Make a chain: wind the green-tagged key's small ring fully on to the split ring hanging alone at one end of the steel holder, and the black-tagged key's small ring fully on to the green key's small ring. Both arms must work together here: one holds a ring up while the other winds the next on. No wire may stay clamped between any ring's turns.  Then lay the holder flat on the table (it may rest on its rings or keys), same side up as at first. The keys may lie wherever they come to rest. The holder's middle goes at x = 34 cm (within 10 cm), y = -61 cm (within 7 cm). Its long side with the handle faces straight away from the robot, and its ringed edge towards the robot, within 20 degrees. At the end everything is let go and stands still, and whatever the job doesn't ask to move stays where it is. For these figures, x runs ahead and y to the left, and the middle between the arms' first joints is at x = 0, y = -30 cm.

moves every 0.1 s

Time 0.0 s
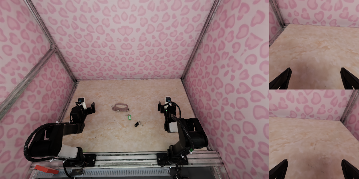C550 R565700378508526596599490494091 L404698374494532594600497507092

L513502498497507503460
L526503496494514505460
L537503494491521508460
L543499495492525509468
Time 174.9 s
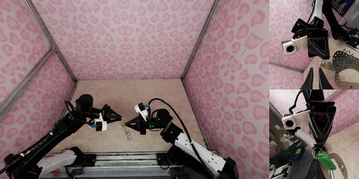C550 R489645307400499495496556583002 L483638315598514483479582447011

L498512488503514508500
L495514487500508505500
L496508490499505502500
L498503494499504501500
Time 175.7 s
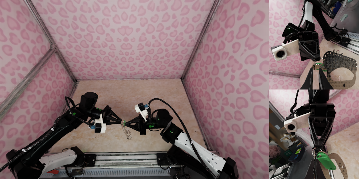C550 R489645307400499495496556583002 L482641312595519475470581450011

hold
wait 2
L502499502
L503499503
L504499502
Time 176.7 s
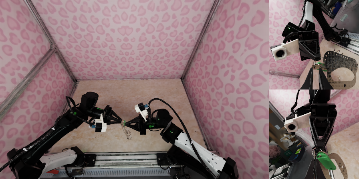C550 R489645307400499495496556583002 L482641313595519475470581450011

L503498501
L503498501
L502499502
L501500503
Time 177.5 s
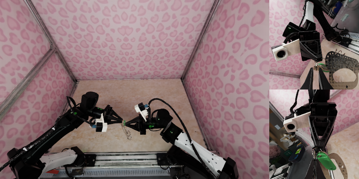C550 R489645307400499495496556583002 L483641313595519475471581450011

hold
L500500499
L499500498
L499500498
L499500498
L499500498
L499500498
L499500498
L500500498500501500495
L500500498500501500495
L499500498500501500495
L499500498
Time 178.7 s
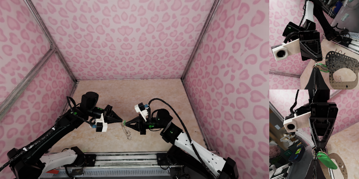C550 R489645307400499495496556583002 L483641313595519475471581450002

L500500498
L500500498
hold
hold
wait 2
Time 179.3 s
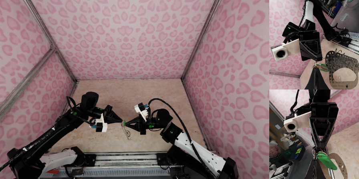C550 R489645307400499495495556583002 L483641313595519475470581450002

hold
R501501499499500501499 L499499497500498498500
R501501498 L498500495501497495500
R502502497499499502499 L498501494501495493500
R502503497500498502499 L499502496501494492500
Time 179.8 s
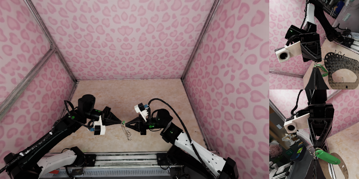C550 R489645306400499492493557582002 L482640310596515478476585452002

R502503499 L501503498499493492500
R502502499500499503499 L501502499499493491500
R503502501500499503499 L500501499499493491500
R503501501500500503499 L500501498499493491500
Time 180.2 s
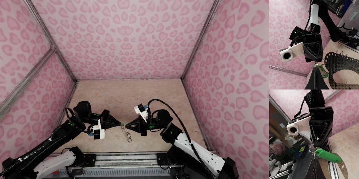C550 R489646304401498489490558581002 L481641308598507483486587453002

R502499498501498505499 L501498495499497492500
R501498493501495506499 L502496491498502492500
R501497491500494506499 L503495489498506494500
R500497491500494506499 L502496489498507494500
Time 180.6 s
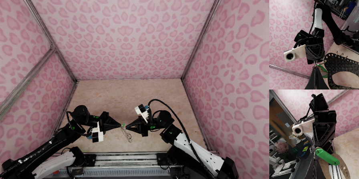C550 R490643302402493483482556581002 L482639306598500482492588454002

R500498491500494505499 L501497489498507495500
R500502494499496503499 L501501492497506497500
R500503495499497503499 L501502492497506498500
R500503495499497503499 L502503492497506498500
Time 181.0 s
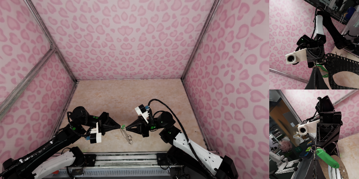C550 R490641300403488477475554581002 L482637303597495477494589454002

R499505494498496502499 L502503490497507498500
R499504493498496502499 L501503490498507498500
R498505496498498501499 L501504493498505499500
R499507499 L501506496497504500500
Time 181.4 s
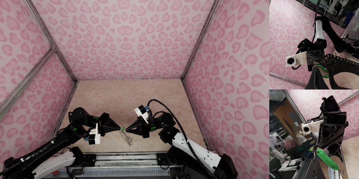C550 R490640297405486473469552580002 L482636301596493473494589455002

R498508501 L501507498497502500500
R498510503497501499499 L501508499497502501500
R498511503496502499499 L501508499497502501500
R498510504497502499499 L502507499497501501500
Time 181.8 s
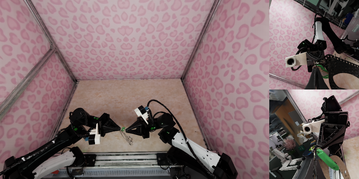C550 R490641297405486472469553579002 L482637301596493472493588454002

R498507503497502499499 L501505500
R498504505498502499499
R499501504498503500499
R499501504
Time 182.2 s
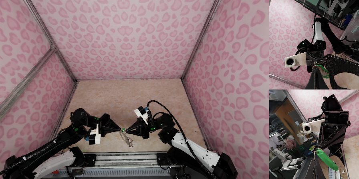C550 R490642297405486472469554578002 L482638301596492471493588452001

R499501504
R498502505
R499501505
R499501504
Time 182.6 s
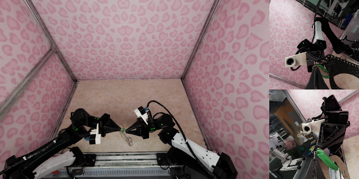C550 R490642297405486472469554578002 L482638301596492472493587452001

R499501503
R499501503
R499501503
R500501502
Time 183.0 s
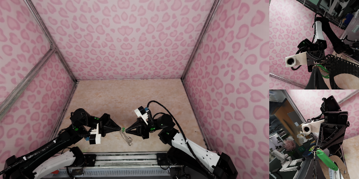C550 R490642297405485473469554578002 L482637301596492472493588452001

hold
hold
R499499496496496500499 L500498494501504499500
R499497491493493501499 L500496489501507497500
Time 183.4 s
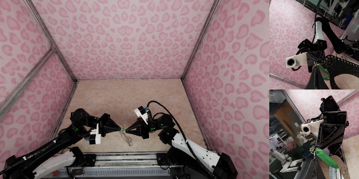C550 R490642297405485474470555578002 L482637301596492472493588453001

R500494485492490502499 L501494485500509496500
R501492481491487503499 L500493481500511495500
R502493485494490502499 L499494483500509496500
R502493485495490502499 L499494483500509496500
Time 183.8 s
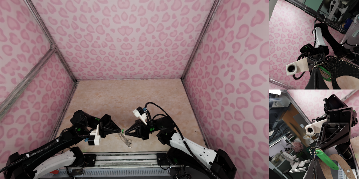C550 R489641294407481468463562569002 L483636298594488467495588453001

R502494485496490501499 L499494484500509497500
R502495485496489501499 L499494484501509497500
R503496485496489501499 L498495484501509497500
R503497485496489501499 L498496484501509497500
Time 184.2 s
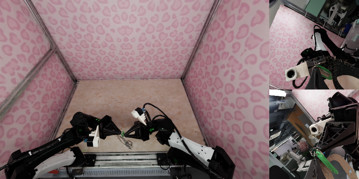C550 R489639291410477463458566562002 L483635295591485462495588453001

R503497485496490500499 L499496484501509497500
R503497487497491500499 L499495486501508497500
R503498490499493500499 L498496489501506498500
R502500494500495500499 L498499492500505499500
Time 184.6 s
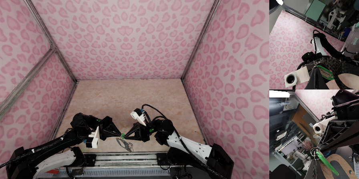C550 R489637288413474458453569555002 L484633293588482457495588453001

R502502495501496499499 L498500493500504500500
R502502495502497499499 L498500493501504500500
R502503495502497499499 L498500494501503501500
R501503496502497499499 L498500494501503500500
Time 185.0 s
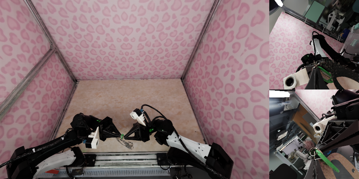C550 R489638287413474457453570554002 L483634292587482455494588453001

R501503497502498499499 L498500497
R500502499
R501501499
L501497505499496499500
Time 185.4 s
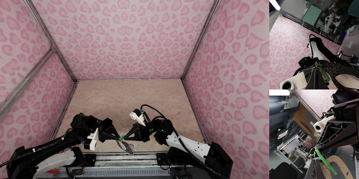C550 R489638287414475456452569554002 L483634289585484450491589455001

L502497506499496499500
L502497506499496499500
L502497507499496499500
L502497506499496499500
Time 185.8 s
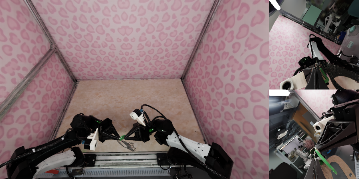C550 R490638287414475456453569554002 L483634289585484450491589455001

L502497506499496499500
L502497505500497499500
L501497504
L501498503
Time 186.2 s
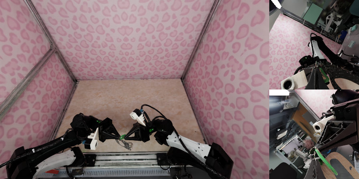C550 R490638287413475456453569554002 L483634290586483452492588454001

L501498502
L500498501
L500498501
hold
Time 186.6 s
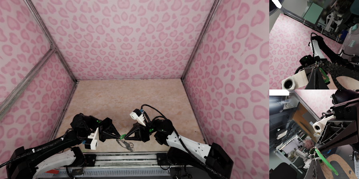C550 R490638287413475456453569554002 L483634290586483453493589454001

hold
hold
hold
hold
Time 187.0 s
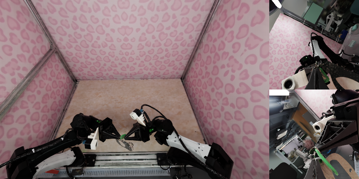C550 R490638287413475456453569554002 L483634290586483453492589454001

hold
hold
hold
hold
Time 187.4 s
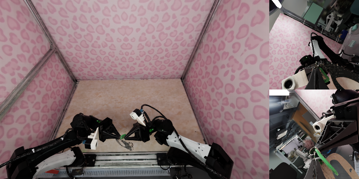C550 R490638287413475456453569554002 L483634290586483453492588454001

hold
hold
hold
hold
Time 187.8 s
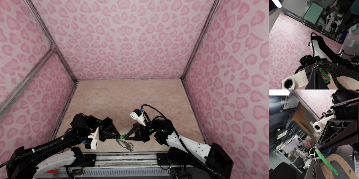C550 R490638287414475456453569555002 L483634291586483453492588454001

hold
hold
hold
hold
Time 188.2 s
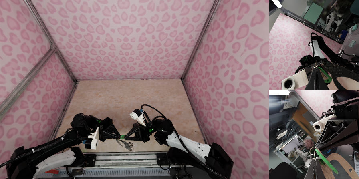C550 R490638287414475456453569555002 L483634291586483453492588454001

hold
hold
hold
hold
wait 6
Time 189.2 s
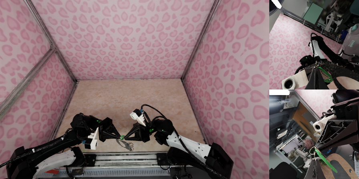C550 R490638287414475456452569555002 L483634290586483452492589454001

hold
R499500500500500500514
R499500500500500500508
R500500501500500500505
R501497500 L501505501497500502500
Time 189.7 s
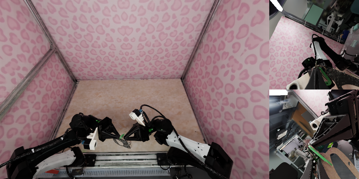C550 R489639287413477456454571553009 L483632290586482452495590457001

R502496499 L501507501497500503500
R502496499 L501507501497500503500
R502496499 L501507502497499503500
R502496499501500502505 L501507501497500503500
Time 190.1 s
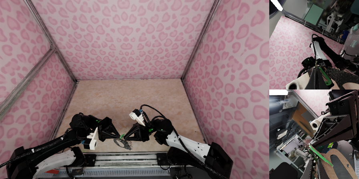C550 R489639287413476456453570554010 L483632290586482452494590456001

R501496499501500502505 L501506501498500502500
R501497499 L501505501
R501498500 L501503501
L501502500
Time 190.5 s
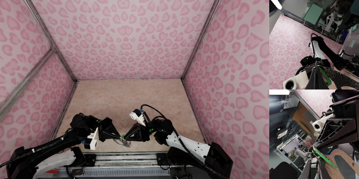C550 R490639287414476455452569554013 L483633290586483452493589455001

hold
R503501502
R505502503
R507503504
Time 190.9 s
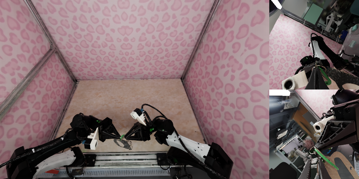C550 R491638288414475456452568555013 L483633290586483452493589455001

R508505503
R508508503
R507509502
R505508500
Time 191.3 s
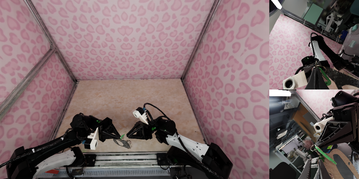C550 R493638289414474456452568555013 L483633290586483452493589455001

R503507499
R501506499
R500507500
R499508501498500497500
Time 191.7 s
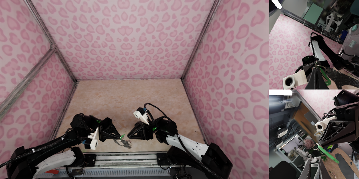C550 R494638289414474455451567555013 L483634290586483452492589454001

R498508502498500497500
R498506502498500498500
R499505502
R499504502
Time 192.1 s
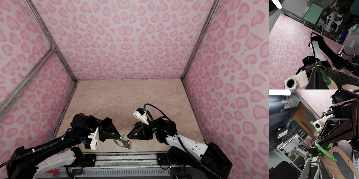C550 R493639289414475456452569554013 L483633290586483452493589454001

R499501501
hold
hold
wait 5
R499499505505504500500 L499502505493497503500
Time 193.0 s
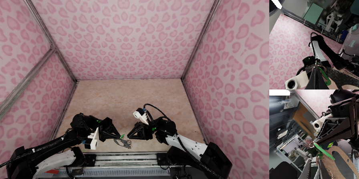C550 R493640289414476456453569554013 L483634290586483453493589454001

R499500510511507499500 L499505510486495505500
R498500513516509499500 L499506514480494508500
R498499515518510500500 L498504515478493508500
R496503515518511499500 L498502515477492508500
